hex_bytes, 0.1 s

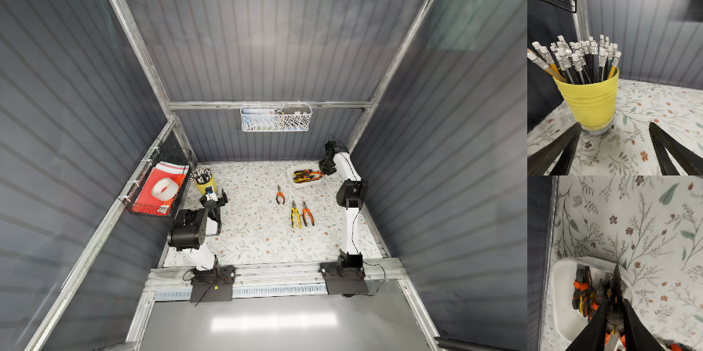R 393 779 674, 5 97 25, 42 21 -88, 18. L -288 766 509, -25 16 96, 96 -4 26, 89. Camera 884, 0 77 64, 100 0 0

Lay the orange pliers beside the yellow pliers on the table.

86E8747FA8157CE712FFF800800800800800800000
